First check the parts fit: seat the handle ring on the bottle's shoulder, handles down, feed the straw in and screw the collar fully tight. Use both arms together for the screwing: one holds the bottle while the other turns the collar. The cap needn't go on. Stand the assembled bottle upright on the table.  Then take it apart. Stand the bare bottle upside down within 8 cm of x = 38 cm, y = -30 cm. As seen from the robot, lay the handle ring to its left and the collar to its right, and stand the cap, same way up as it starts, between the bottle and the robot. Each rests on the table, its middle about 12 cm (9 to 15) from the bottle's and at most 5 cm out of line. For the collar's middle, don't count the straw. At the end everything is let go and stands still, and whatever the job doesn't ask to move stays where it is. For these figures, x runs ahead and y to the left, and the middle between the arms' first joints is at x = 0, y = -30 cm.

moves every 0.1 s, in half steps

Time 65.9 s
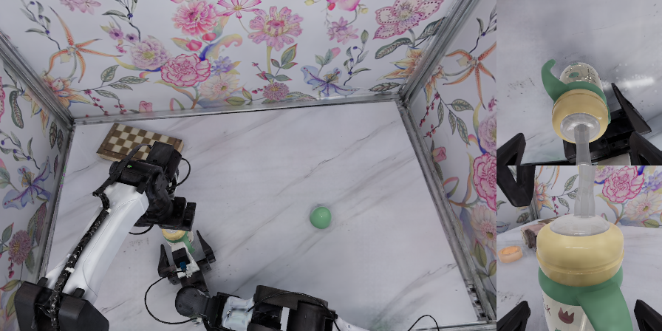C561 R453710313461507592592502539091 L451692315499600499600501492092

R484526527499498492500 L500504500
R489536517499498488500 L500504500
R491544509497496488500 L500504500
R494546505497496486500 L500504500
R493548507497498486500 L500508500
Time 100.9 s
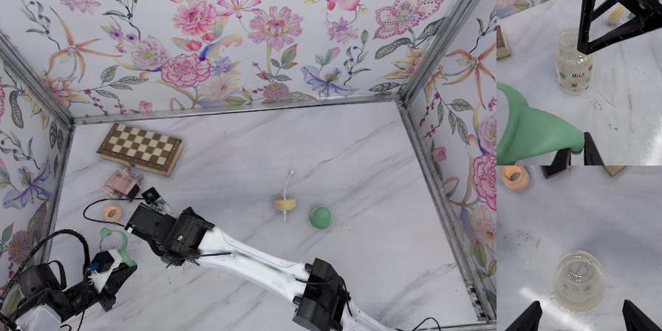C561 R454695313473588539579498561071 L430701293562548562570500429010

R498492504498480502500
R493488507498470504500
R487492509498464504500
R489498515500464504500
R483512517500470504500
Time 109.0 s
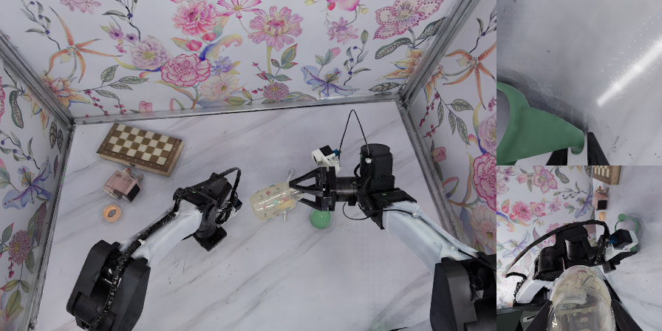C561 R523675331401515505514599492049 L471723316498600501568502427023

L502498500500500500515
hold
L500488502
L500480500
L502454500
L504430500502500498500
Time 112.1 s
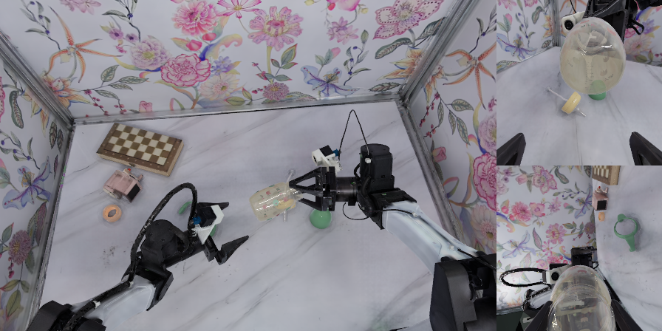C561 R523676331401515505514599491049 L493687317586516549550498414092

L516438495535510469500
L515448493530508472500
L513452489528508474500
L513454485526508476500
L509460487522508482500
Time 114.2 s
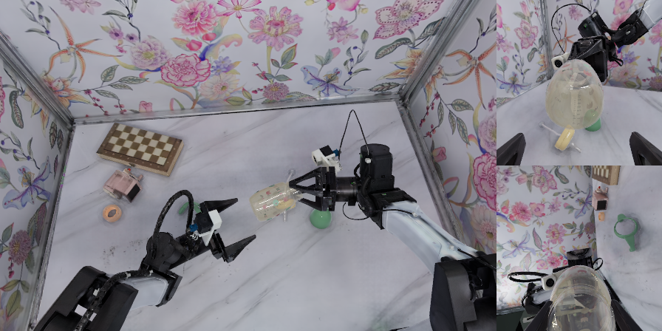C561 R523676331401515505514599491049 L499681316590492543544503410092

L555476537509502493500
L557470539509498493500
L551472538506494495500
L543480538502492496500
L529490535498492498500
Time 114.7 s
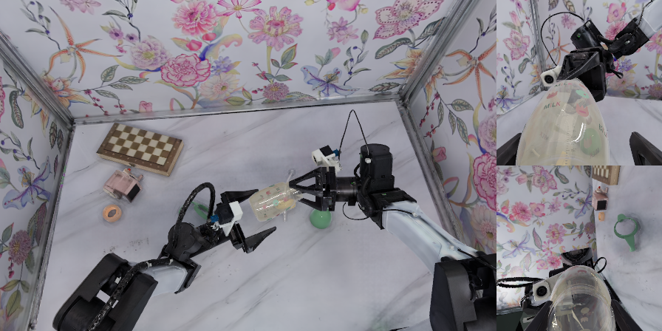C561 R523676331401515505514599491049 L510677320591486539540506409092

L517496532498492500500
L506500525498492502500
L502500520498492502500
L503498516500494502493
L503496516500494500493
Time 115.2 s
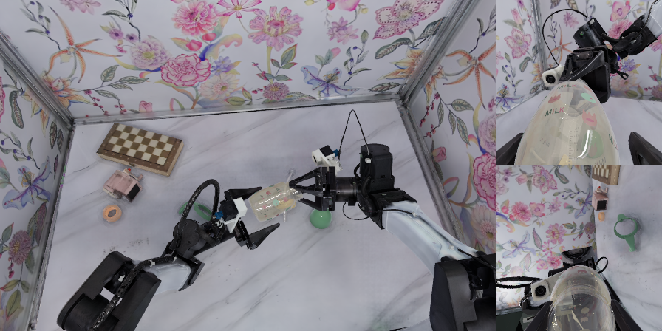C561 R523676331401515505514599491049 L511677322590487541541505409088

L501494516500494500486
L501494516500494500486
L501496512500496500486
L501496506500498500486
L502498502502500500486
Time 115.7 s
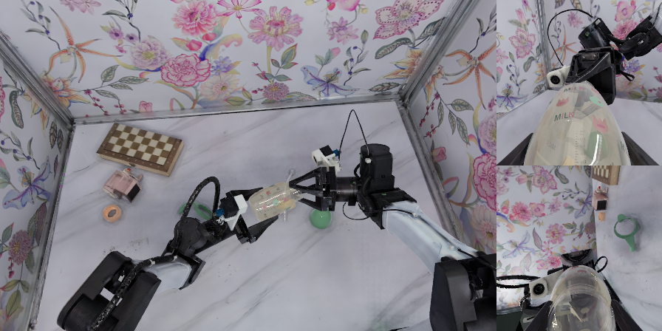C561 R523676331401515506514599491049 L511677323589487543544504410070

L500498502502500500486
R500500500500500500527 L500498500502500500493
R500500500500500500527 L500498500502500500493
R500500500500500500520 L500498500502500500493
hold
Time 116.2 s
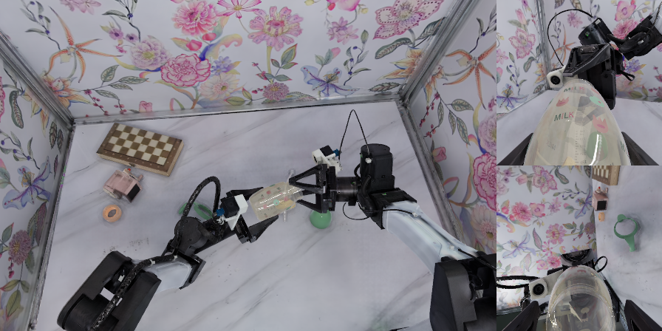C561 R523676331401515506514599491073 L512677324589487543544505410070

R510498499
R520496498
R544492498
R561486495504498498500
R563482493507492493500 L498502500498500504490
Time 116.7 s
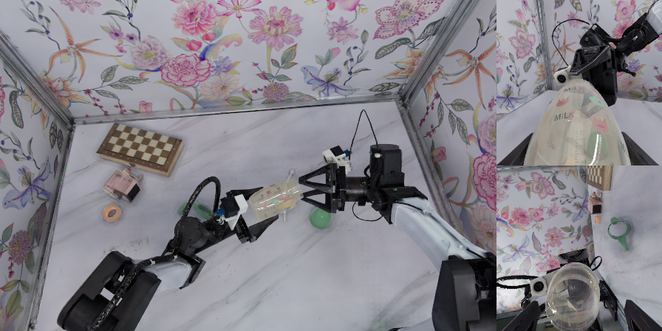C561 R531676333402517509516598491074 L512677324589487543544505410070

R553488486507488487500 L496506502495500510490
R534510475504482474500 L492512505488500521490
R521526462499482466500 L490510505485500531490
R515534463500480456506 L486502505485502537490
R515534469502482450506 L481502508484502543490
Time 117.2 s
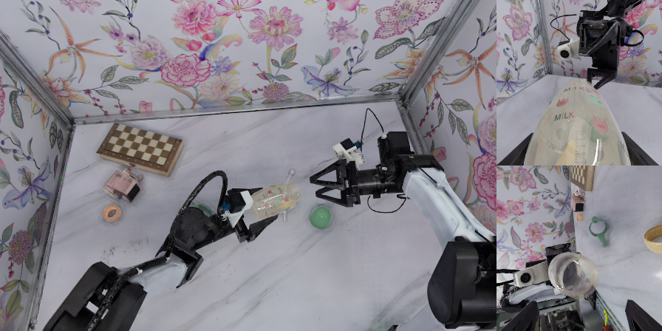C561 R538678333406534503534594498077 L511679325590504544544505410070

R516534477505482446506 L479520506478502546490
R514536479505480446500 L478538502474502550490
R513536483505480444500 L476546498470502552490
R517538485503482444500 L474544498469502554490
R519538486503482444500 L470538497471500554490
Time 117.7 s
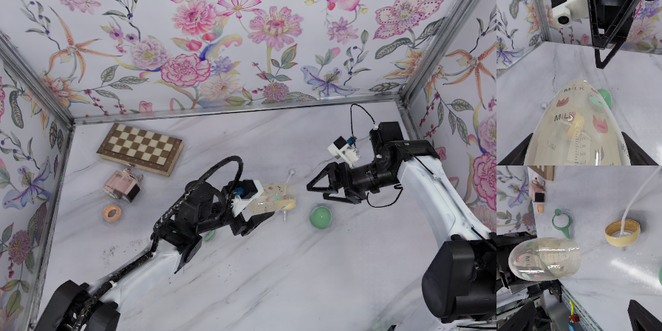C561 R540684333422562498562578509080 L509684328584535541541505409070

R521536488503484444500 L466532495474500552490
R521536490505484444500 L462534493474498552490
R523534490505484444500 L462538493471498554490
R525532490505484442500 L462544493471498554490
R527530492505484442500 L464554493467498555490
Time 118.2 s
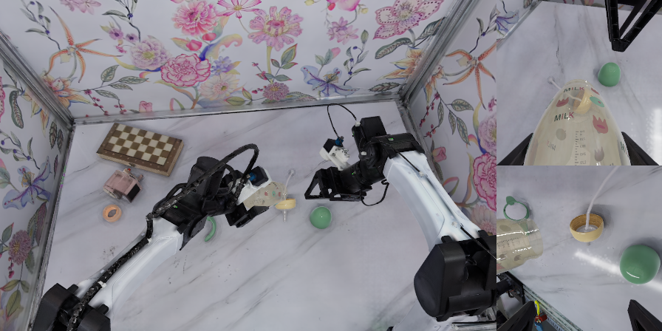C561 R542690332446584495582553519080 L506685332570562537541508409070

R527530494505484442500 L461562487465498557490
R529530494505486442500 L461560485465500557490
R531530495507486442500 L463554481467500555490
R531528495507486442500 L462548479467500555490
R530530497507488444500 L460546479467500555490
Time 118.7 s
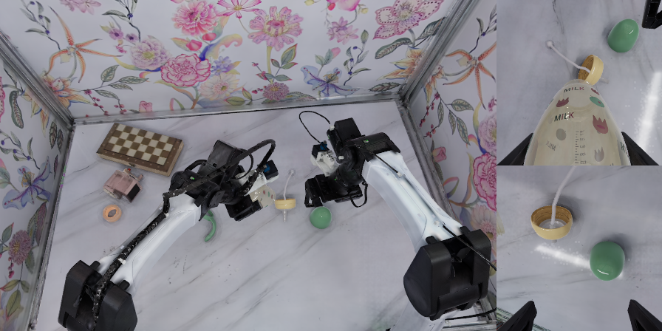C561 R544696332477597496592523531080 L502692335547584526540507408070

R530532499507490446500 L458544478465498557490
R528536500504494458500 L458540476468498551490
R524536500503498470500 L458538472470498546490
R520538498500500478500 L461532467473498540490
R516534495499500484500 L464524469477498532490
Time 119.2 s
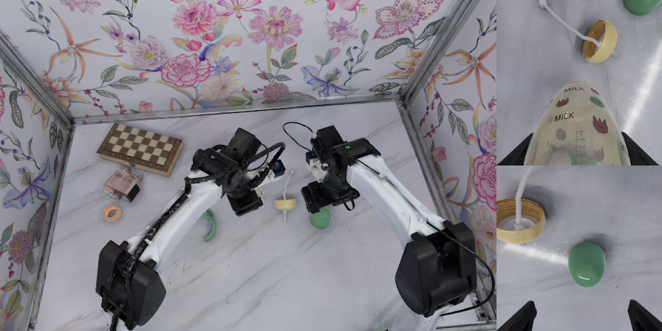C561 R547703332496600499593504536080 L499696336524596516539506408070

R508522495499500488500 L472518472482500525490
R504518494499500492500 L474516474482500523490
R504518494499500494500 L478516480482500525490
R505522490497502494500 L479518482480498526490
R505524490496502496500 L478522478480498526490
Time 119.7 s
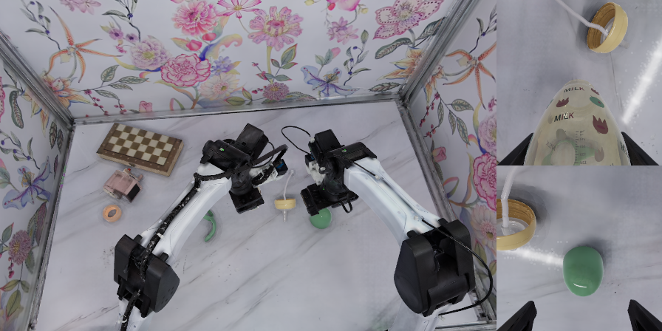C561 R548706333498600500593502536080 L498698337513598512538506408070

R503516490496502496500 L472522472478498526490
R503510492 L470518469478498526490
R503506492496500496500 L474512472482498521490
R503506490496500496500 L476512472485498517490
R503506488494500496500 L479510468485498513490
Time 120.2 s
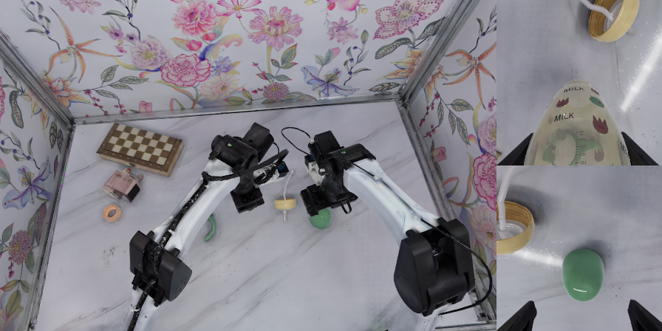C561 R548707333498600501593501536080 L496699337504600508538505408070

R503506488494500496500 L484508473487498509490
R503506488494500496500 L488508477489498507490
R505504488494500496500 L488508479489498507490
R505500490 L490508481490498505490
R504500494 L493508487492498505490
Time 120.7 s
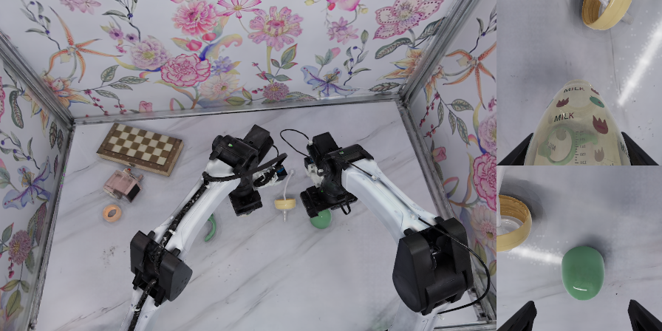C561 R548708332500600499593500536080 L495700334501600503538503407070

L497504494
hold
hold
hold
L502496502
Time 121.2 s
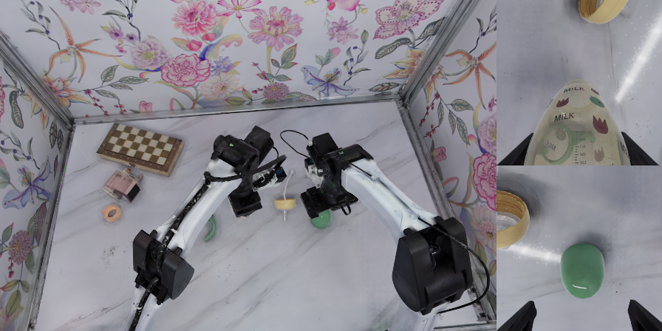C561 R548708331501600498593500536080 L494701333500600501538501408070

R498498502 L502496502
L502496502
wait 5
R500504502 L500506500500500500504
R500510500 L500512500
R502528498 L498526500498500502500
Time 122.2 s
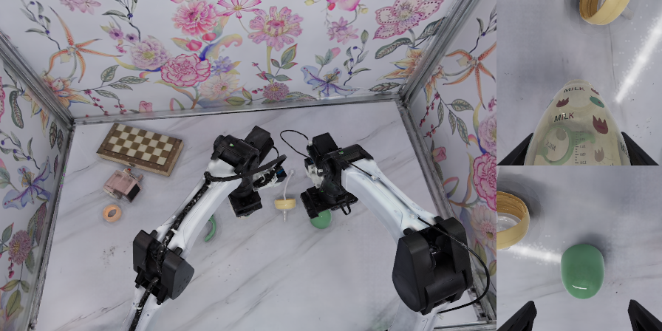C561 R548709331501600498593500536080 L494701333500600501538501408070

R502546496 L498536500496500502500
R502560494 L500534500
R500562500 L500532502
R499558506 L500526502
R497550508 L504512504
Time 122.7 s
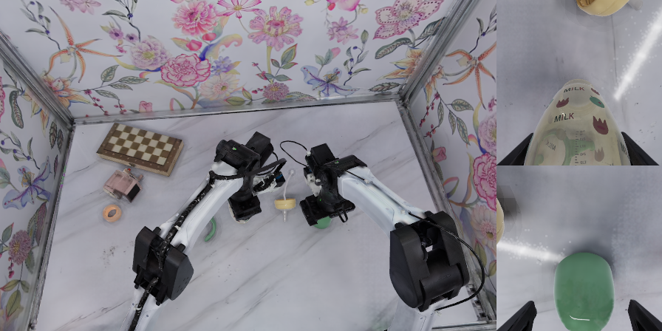C561 R549718330501600496593500536080 L494706332498600499538500408070

R497536508 L503512506
R499526506 L503512506
R500516504 L504512504500502498524
R500512502 L502512504500502500524
R502510500500502500494 L502512502500502500516
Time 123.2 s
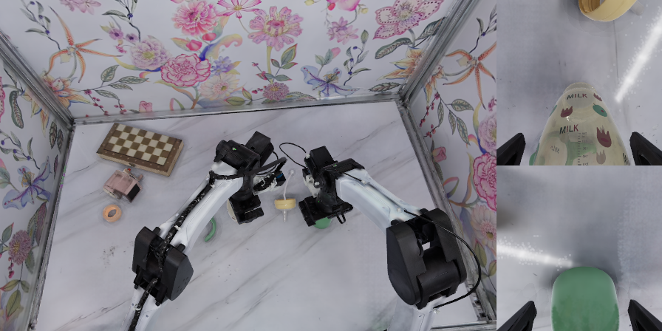C561 R548721331500600498593500536080 L494707333499600500538501408092

R502510498500502500494 L500510500
R502508496500502500488 L498510498
R502508496500500500488 L498504498
R502506496500500500488 L498496498
R502504500500500500488 L498486498
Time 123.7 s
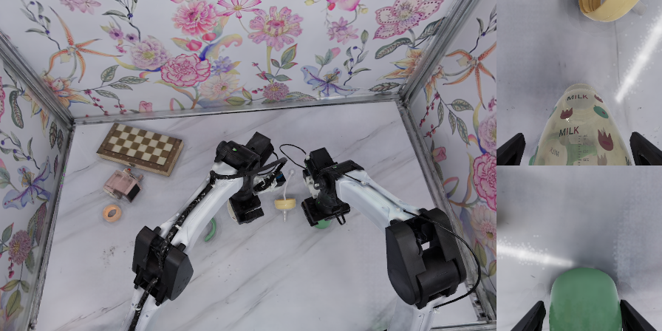C561 R548722330500600498594500535062 L494707333499600500538501408092

R502500500500500500488 L498460498504500498500
R502500500500500500488 L500434498508500495500
R502492500500500500488 L490412495515496489500
R502484500500500500494 L482384495524492482500
R500484500500500500494 L484392497523492484500
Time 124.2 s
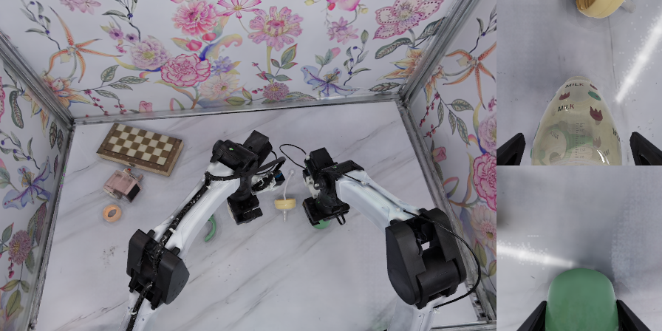C561 R549722330500600498594500535057 L493701332501600503538502408092

R500460500500500500494 L472396500526482478500
R500434502500500500504 L453418506526472474500
R500406504 L426442500520460474500
R499388506 L419440507525454470500
R502406500 L452440518524466472500
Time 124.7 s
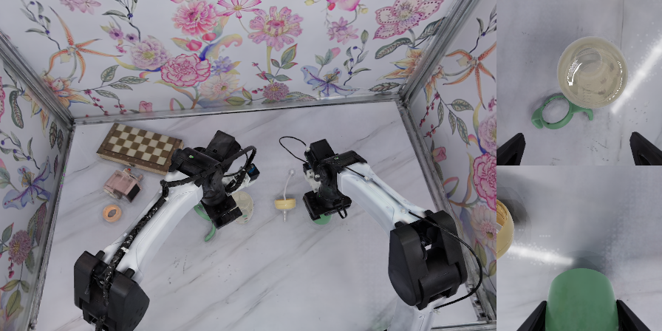C561 R548714332501600497593500536057 L479692328508599512555506417092

R503420492 L457440514526466472500
R505434490 L453444512527464470500
R503446492 L462456503520470476500
R500454498 L451446508520468476500
R502462500 L455444514524468474500
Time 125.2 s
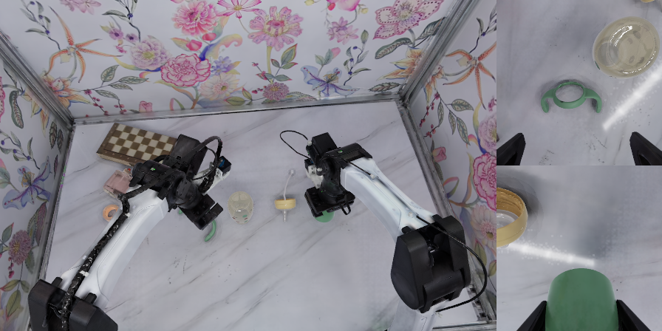C561 R549708331502600495593500536057 L469688328515596523570506429092

R500464500506500502500 L455452506520470476500
R500464502508500503500 L457452504520472478500
R500464504508500503500 L467450509520476480500
R500468504508500503500 L473456508518480481500
R500478504 L477460508515482483500
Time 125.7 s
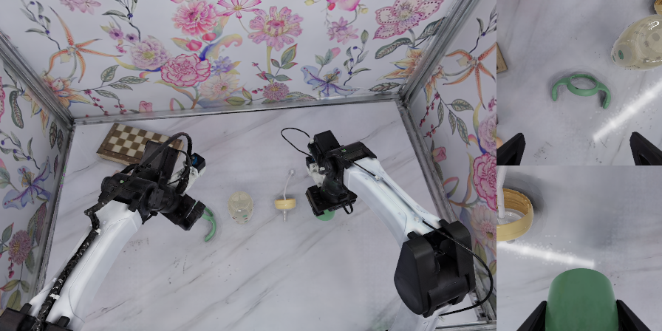C561 R549704331500600498593500536057 L460685327518594530581503441092

R500492502 L481462506515484485500
L488464505515488487500
L490462505515490487500
R500504502 L487462507515490487500
R500504502 L485462507515488487500
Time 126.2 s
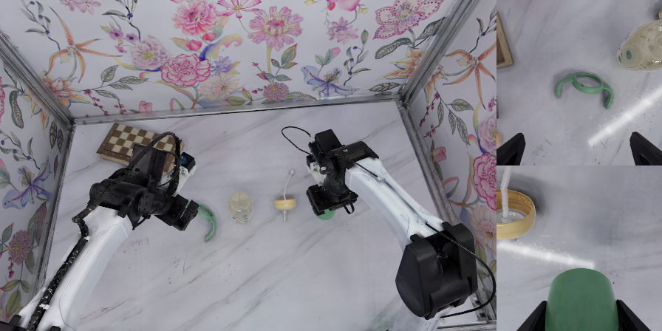C561 R549703331500600499593500536057 L457684326520592534585501447092

R500504502 L485462507513488489500
R500504502 L491464507513492491500
R500504502 L497466508513494493500
R500504502 L499466506513496493500
R500504500 L499468506513498493500
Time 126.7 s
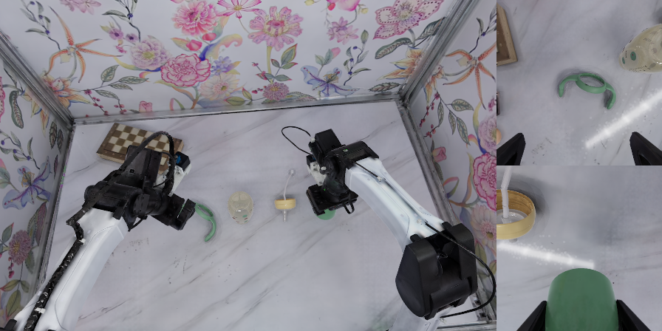C561 R549703331500600499593500536057 L456684327520592535586500450092

R500504500 L499468506511498493500
R500504500 L499468506511498493500
R500504500 L499470506510498495500
R500504500 L499478506508498497500
R500504500 L502488504
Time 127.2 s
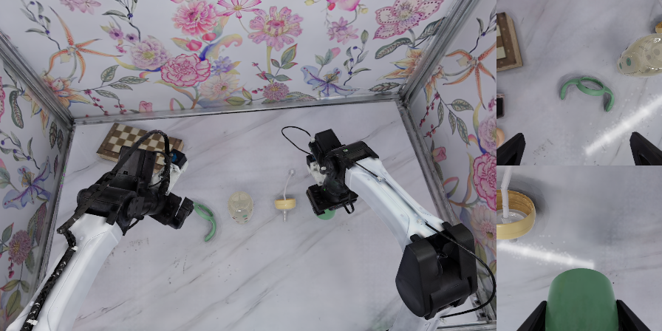C561 R549703331500600499593500536057 L456680327522589539587501450092

R500504500 L502498504
hold
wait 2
R484500495498496500500
R471496490498490500500
R444488479500482500500
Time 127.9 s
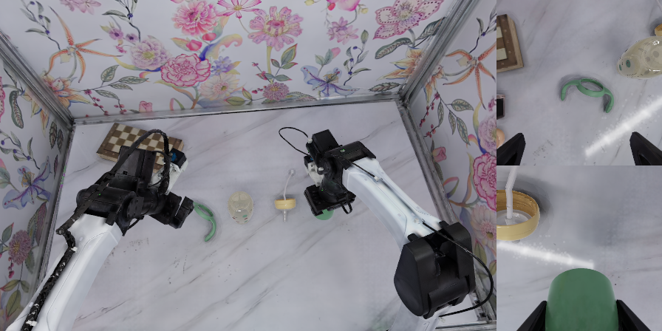C561 R546704331500600499593500538057 L456680327522589540587501451092

R424480470500476500500
R426478468498476500500
R427478466498476500500
R431480466496478500500
R427480462496476498500
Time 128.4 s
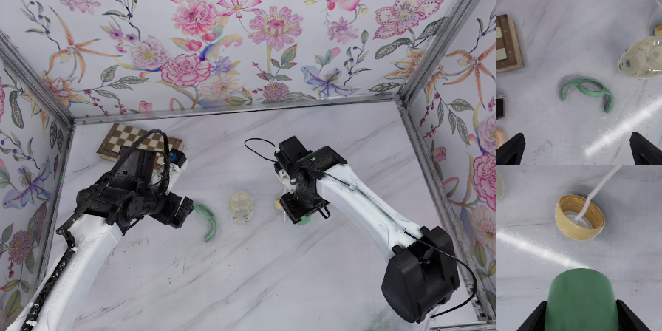C561 R530700326500600501584500554057 L456680327522589540587501451092

R446484469494482498500
R447488465494482498500
R445492461494482498500
R437494457496480498500
R430508446496478498500
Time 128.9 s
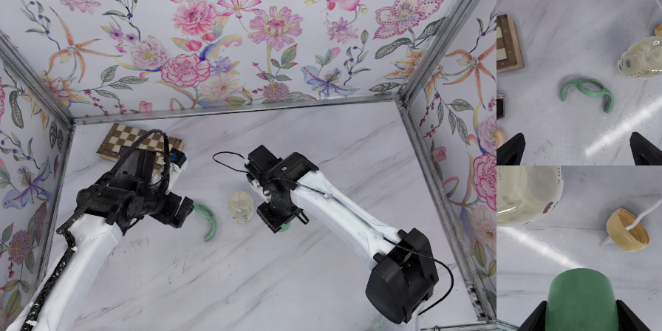C561 R517698320500600501575500566057 L456680327522589540587501451092

R435520442496480498500
R444530445496486498500
R448542447498488500500
R452552446498490500500
R453560444496490500500
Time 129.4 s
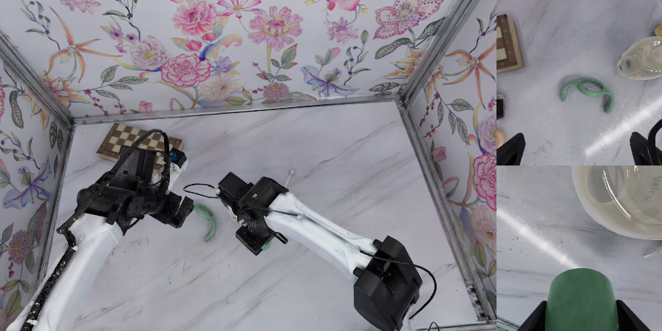C561 R505704309501600500567499575057 L456680327522589540587501451092

R452568448498492500500
R454574452498494502500
R469556467
R481552482
R489548493500502502500
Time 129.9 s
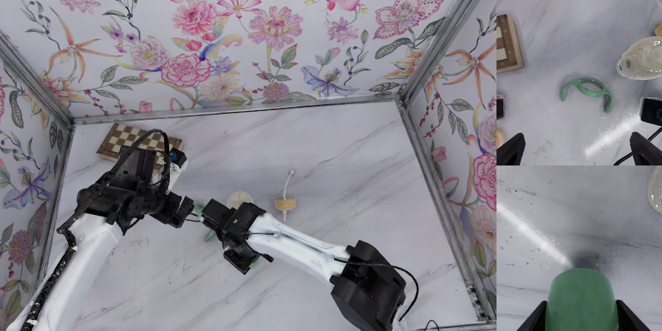C561 R498715302501600500562499578057 L456680327522589540587501451092

R497548494
R499548494
R501536494
R501526494
R501516494
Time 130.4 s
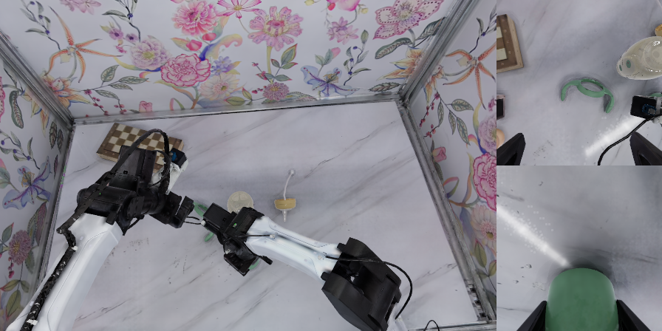C561 R498721302501600500563499578057 L456680327522589540587501451092

R503512492
R505512490496500500522
R507512491496500498522
R507512489496500498516
R507508491
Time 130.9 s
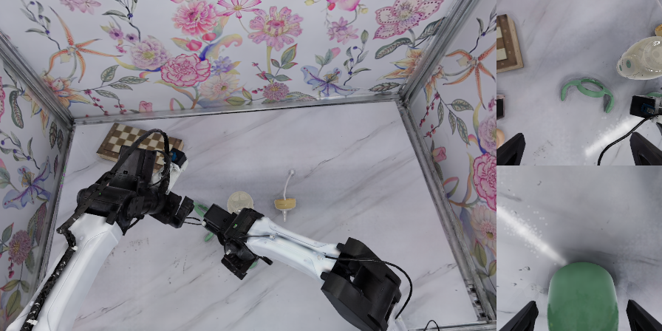C561 R498722302501600500563499578078 L456680327522589540587501451092

R503498492
R500486496
R498458496
R498432496
R506404501
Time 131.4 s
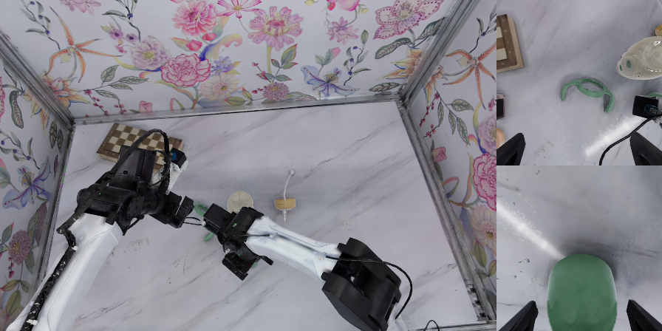C561 R499719302503600499563499578078 L456680327522589540587501451092

R516384503
R554384505
R584384509
R601400515
R607424511
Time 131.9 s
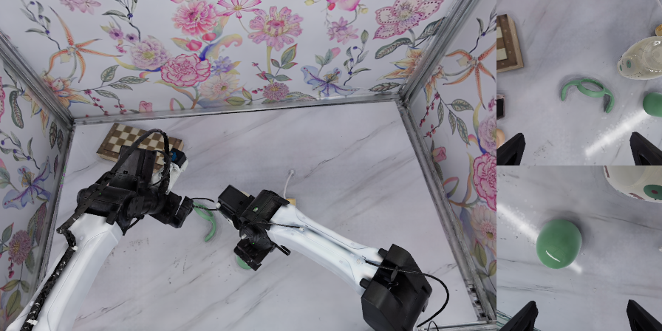C561 R509703304501600500565500576078 L456680327522589540587501451092

R600446506
R568462500498492500500
R558462501500492502500
R552460500502492502500
R554460499502494502500
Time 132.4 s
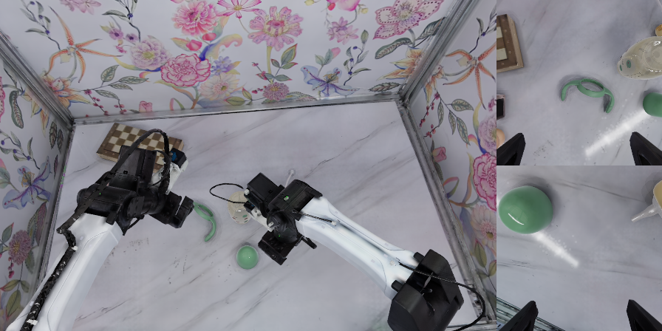C561 R522699306502600498565500576078 L456680327522589540587501451092

R550458500502494504500
R544464500502494502500
R534470497502494502500
R529472494
R526472496
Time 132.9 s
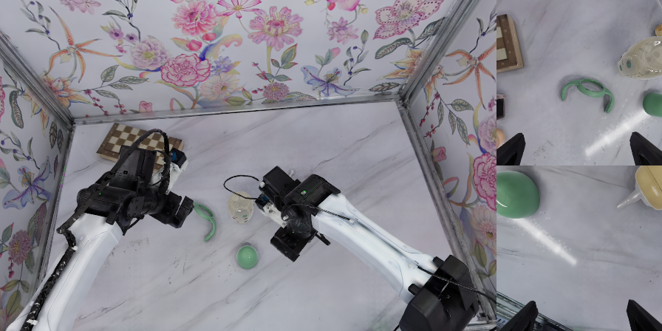C561 R528696307502600498564500577078 L456680327522589540587501451092

R528470496
R528470496
R528472496
R522474496
R518476496
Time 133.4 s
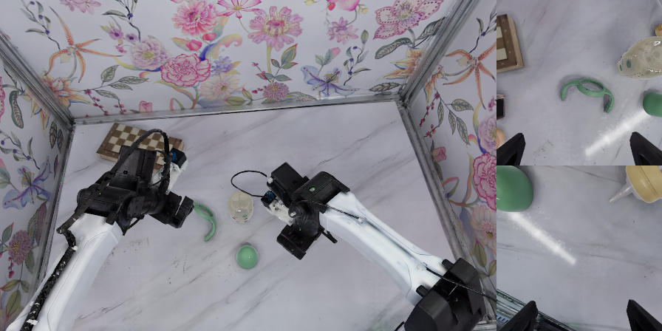C561 R531695308502600498564500577078 L456680327522589540587501451092

R515478493
R513478493
R511478493
R511478493
R508480495
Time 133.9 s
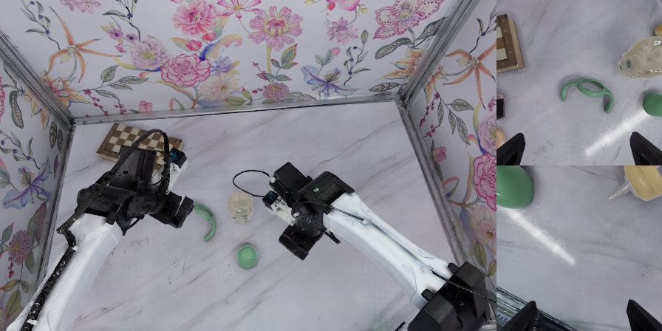C561 R532693307501600499563500578078 L456680327522589540587501451092

R506488497
R502498498
hold
hold
hold
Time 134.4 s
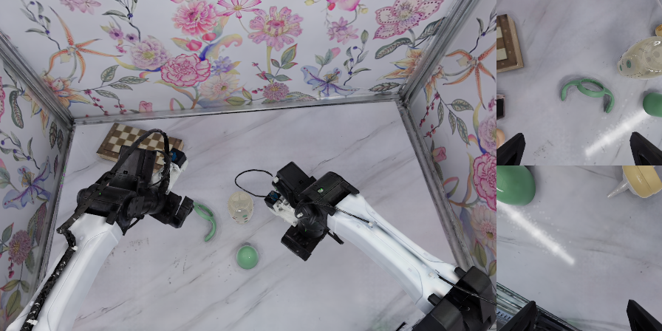C561 R533692307501600499563500578078 L456680327522589540587501451092

hold
hold
hold
hold
hold
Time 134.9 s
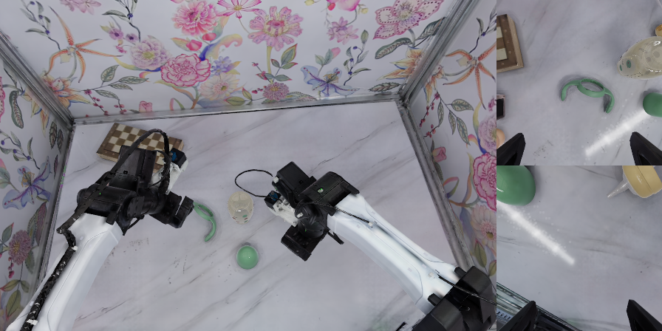C561 R533692307501600499563500578078 L456680327522589540587501451092

hold
hold
hold
hold
hold
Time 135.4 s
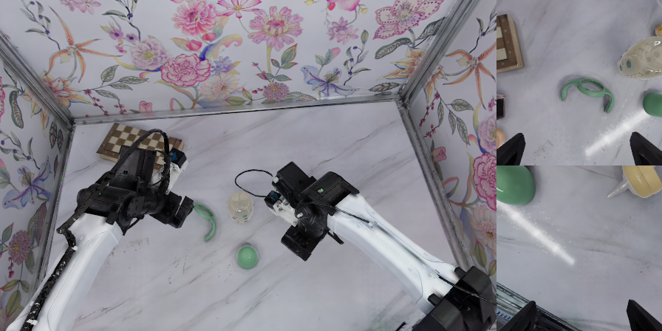C561 R533692307501600499563500578078 L456680327522589540587501451092

done
